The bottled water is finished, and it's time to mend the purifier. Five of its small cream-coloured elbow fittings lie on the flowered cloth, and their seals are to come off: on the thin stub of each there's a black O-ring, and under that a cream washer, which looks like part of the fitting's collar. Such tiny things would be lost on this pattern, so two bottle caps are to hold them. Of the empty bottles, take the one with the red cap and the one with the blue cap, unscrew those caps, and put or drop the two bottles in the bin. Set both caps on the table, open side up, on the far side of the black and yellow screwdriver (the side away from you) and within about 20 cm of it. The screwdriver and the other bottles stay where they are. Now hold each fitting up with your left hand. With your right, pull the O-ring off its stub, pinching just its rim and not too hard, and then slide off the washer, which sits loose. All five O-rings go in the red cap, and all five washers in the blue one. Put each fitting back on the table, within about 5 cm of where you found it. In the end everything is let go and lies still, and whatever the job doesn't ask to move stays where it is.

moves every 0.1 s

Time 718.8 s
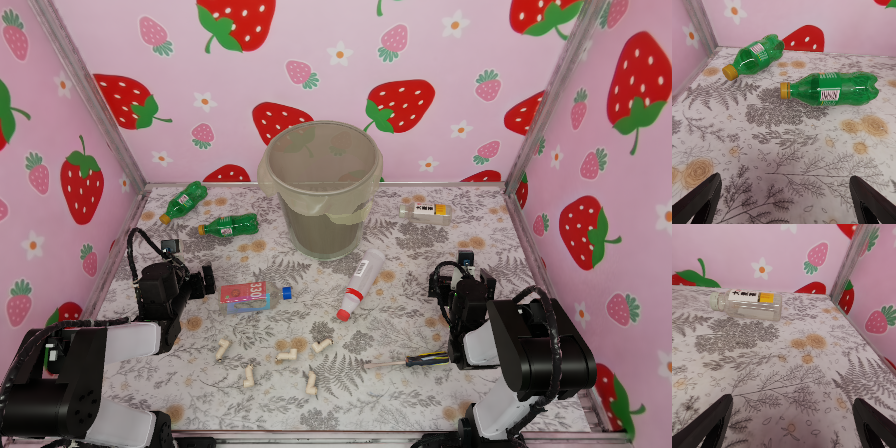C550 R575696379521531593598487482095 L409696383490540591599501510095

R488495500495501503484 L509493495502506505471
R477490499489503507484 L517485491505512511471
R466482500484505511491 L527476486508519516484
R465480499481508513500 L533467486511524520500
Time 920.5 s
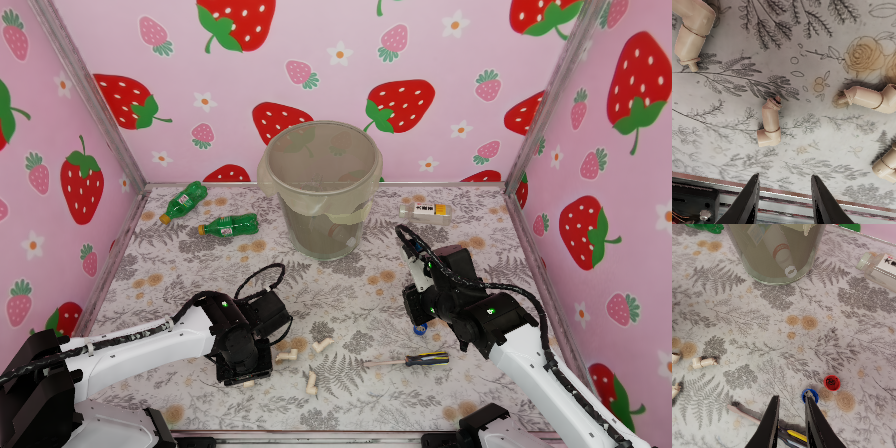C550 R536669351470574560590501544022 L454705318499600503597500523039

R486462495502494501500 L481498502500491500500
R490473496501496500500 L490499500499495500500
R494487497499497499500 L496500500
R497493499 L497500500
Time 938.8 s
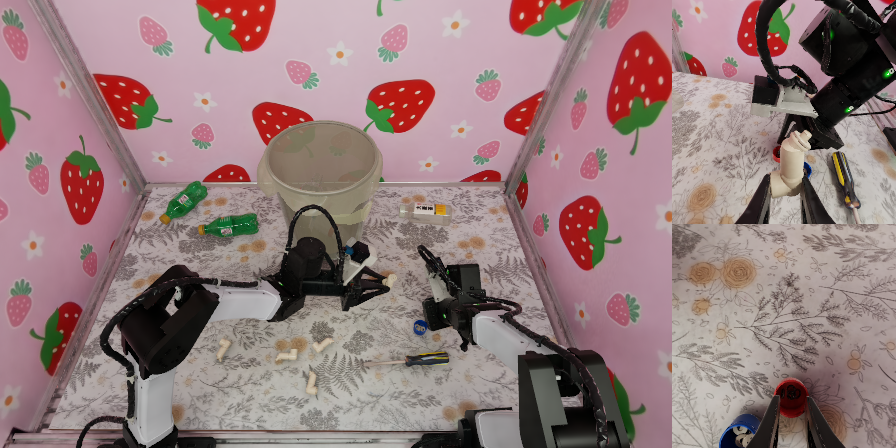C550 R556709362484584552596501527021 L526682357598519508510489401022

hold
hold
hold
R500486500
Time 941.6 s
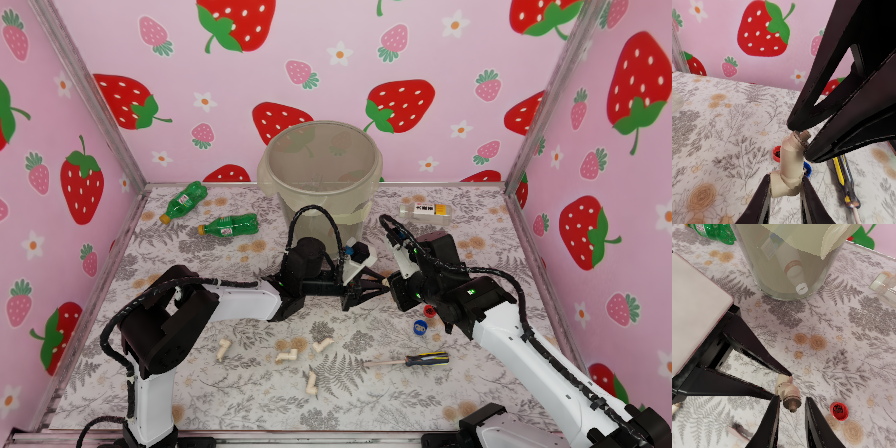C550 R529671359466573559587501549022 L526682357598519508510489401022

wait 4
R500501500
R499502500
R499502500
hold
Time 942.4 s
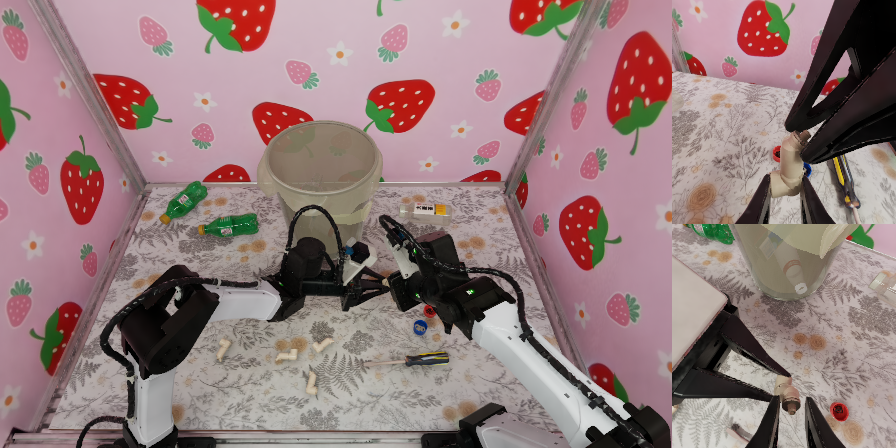C550 R530672359466573560588501548022 L526682357598519508510489401022

hold
hold
hold
R500500500500500500489
R500500500500500500488
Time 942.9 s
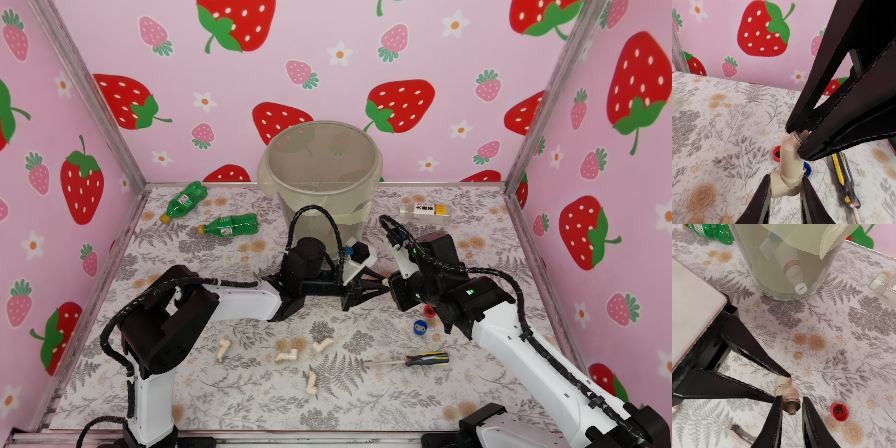C550 R529672359466573560588501548015 L526682357598519508510489401022

R500500500500500500493
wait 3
R502499499 L500500501
R502497498
R503495496 L500501501
R503494494
R504492492
R505489490 L499501501
R507485487 L499501502
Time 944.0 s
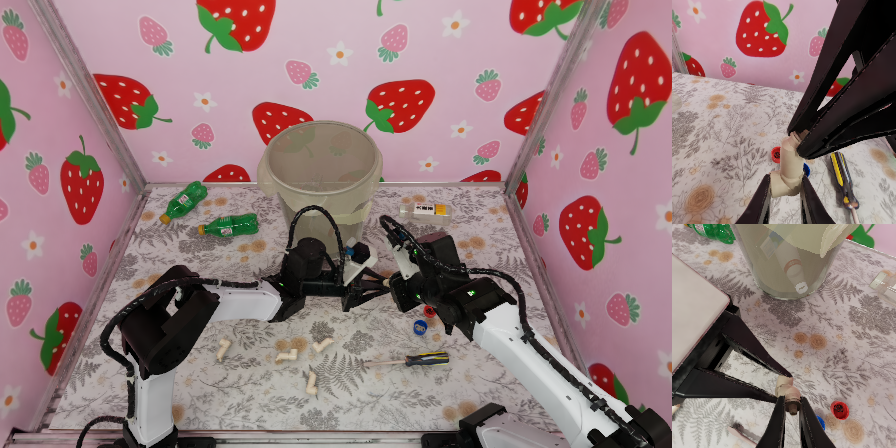C550 R530672358466573559588501548013 L526682356598518507509489401022

R508482485 L498502503
R517498484498503499500 L486506496491495505490
R525514483496507498500 L473511492481489510490
R532536485493510496500 L452519484467481518490
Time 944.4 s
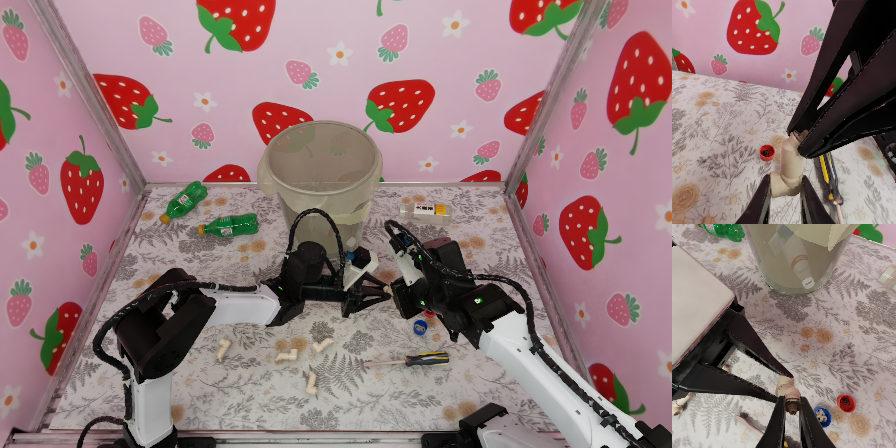C550 R529672354461573557586507551013 L525682351598521505509483402022

R543554491492515492500 L436523480457473524490
R558568497490522487500 L423524480452466528490
R570578500488527481507 L417525476450463529490
R561571501491524483500 L416527470452462531500
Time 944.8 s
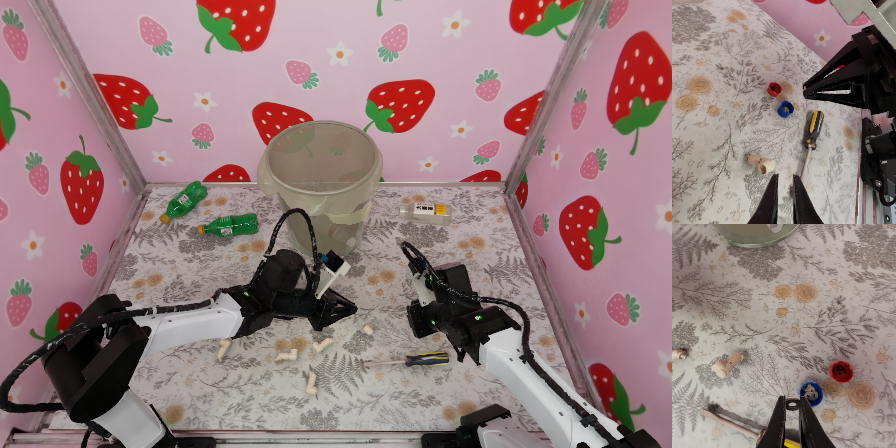C550 R543694350477582552594505534013 L506686344585549517543452423012

R530553501496511491500 L421531464453461532500
R513535505501505497500 L418537459455460535500
R500500500500500500500 L500500500500500500500
R500500500500500500500 L500500500500500500500
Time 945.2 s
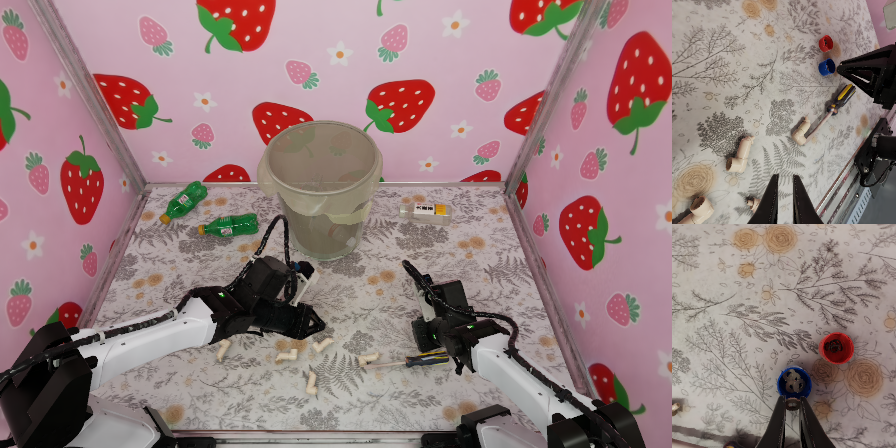C550 R548706349485586549596501528013 L492691339569570518568445451012

R500496500 L508495505505504496500
L498494498
R500501498 L498492498
R500501498 L498492498
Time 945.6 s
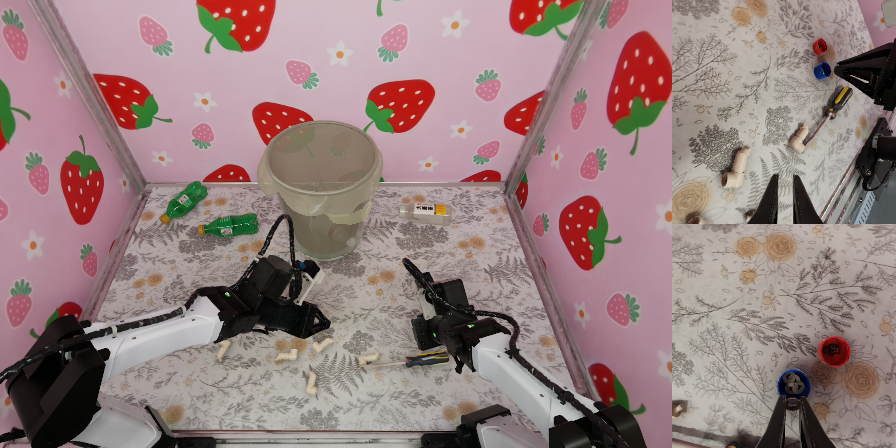C550 R548706349484585550596501528013 L494691340571569518566445449012

R500502499500495500500 L504496496494495504540
R501504500500490500500 L510500493487491509540
R501506501501484501500 L520506491479483519536
R498507502501478501500 L526516490473477527515
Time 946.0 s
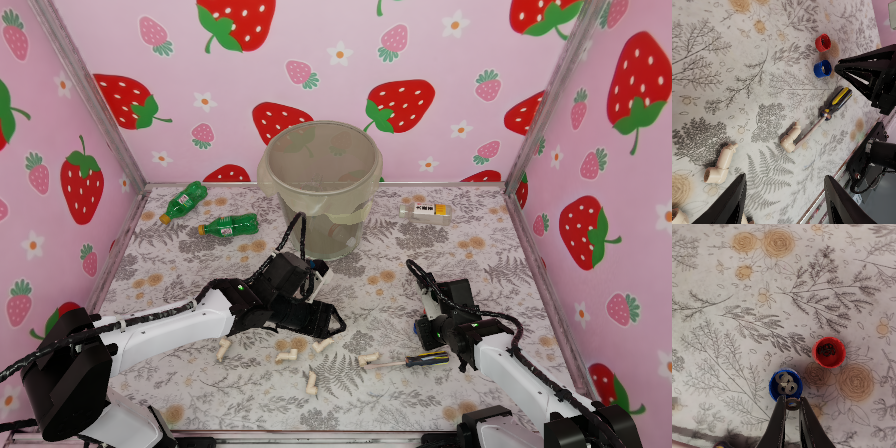C550 R550707350483585549594500533013 L500690338564576514574446460061

R495505501502478502500 L523526487471471536508
R492503501502479502500 L515532484472467542500
R491500500502484502500 L507531483478466544500
R491500499501489502500 L501529482484467545500
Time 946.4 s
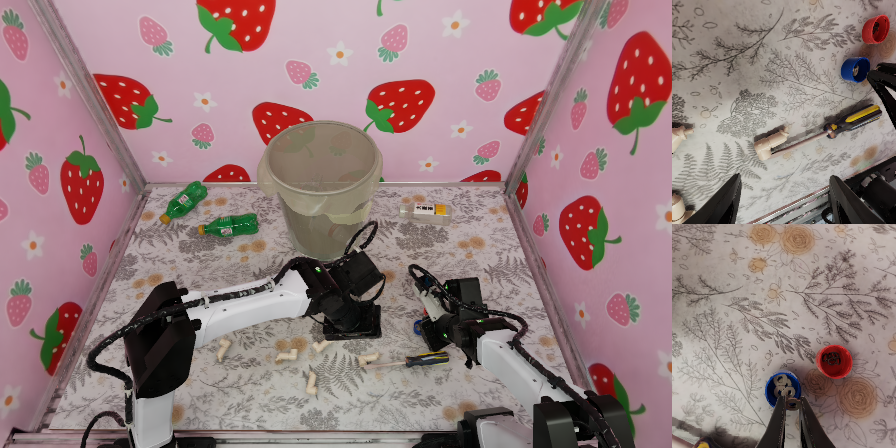C550 R550708351475585547589500546013 L515698335533594505594467492065

R493499498501493502500 L491523484490472540500
R494499499500495502500 L484518486494477535500
R495499498500496502500 L474511490496484526500
R496499498500496502500 L473505494498489519500
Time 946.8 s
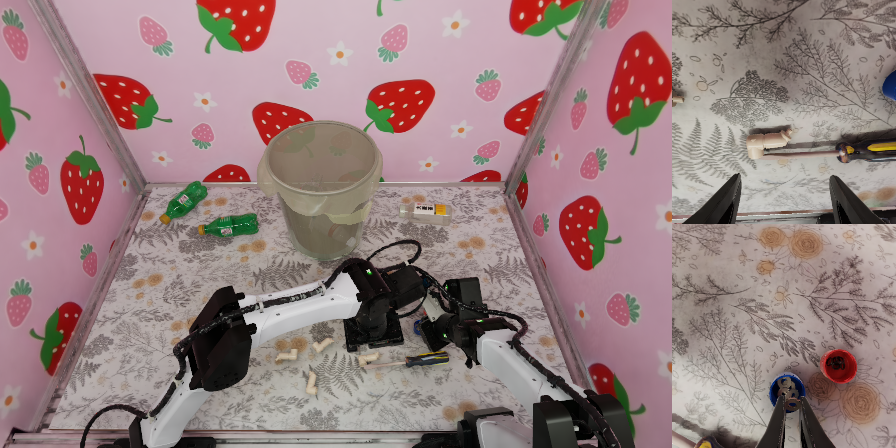C550 R549708351473584546587500550013 L518703333509600503599490511065

R497499498500497501500 L475502495499494514500
R498500499 L480501497500496511500
L485501498500498509500
L486501498500498508500
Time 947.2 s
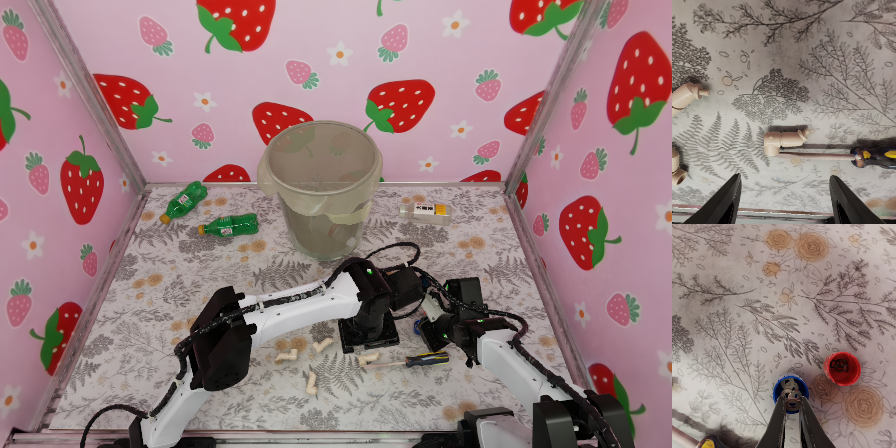C550 R548708351471584546586501551013 L515703332504600503599496515065

L489502498500499506500
L491503498500499505500
L494503498500500503500
L497503498
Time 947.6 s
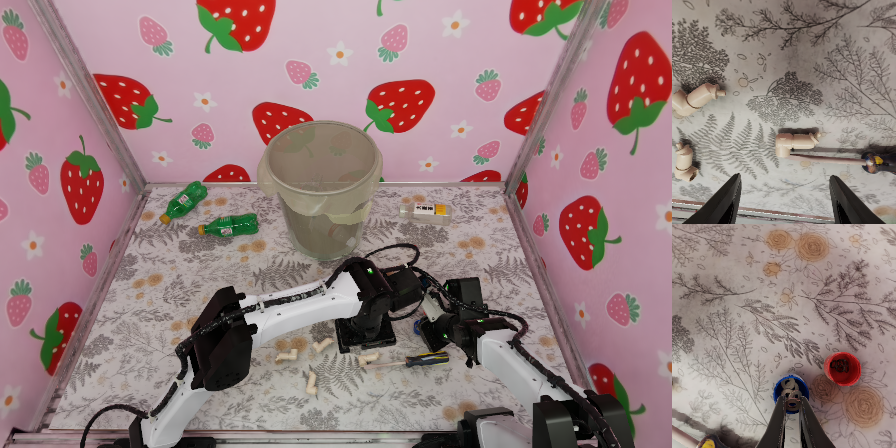C550 R548708351471584546586501552013 L513703332499600504599500516065

L499502498
L499502498
L499502499
L499502499
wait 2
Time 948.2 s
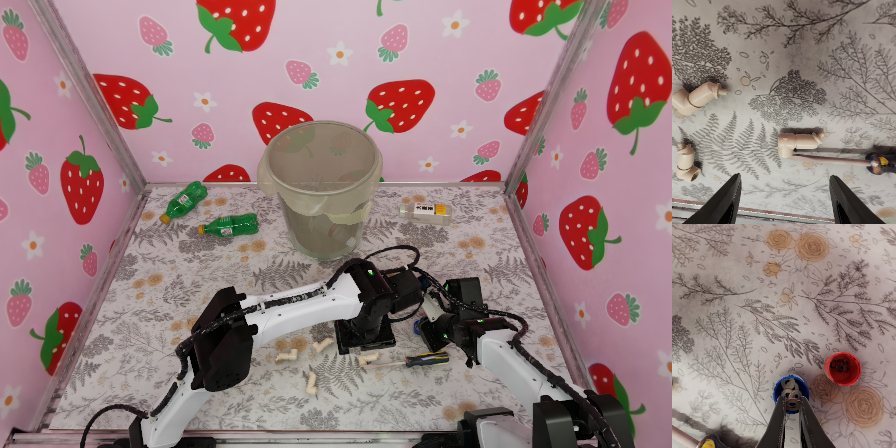C550 R548708351471584546586501552013 L512704332498600503599501516065

hold
hold
L502499501
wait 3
R500500499499501500514
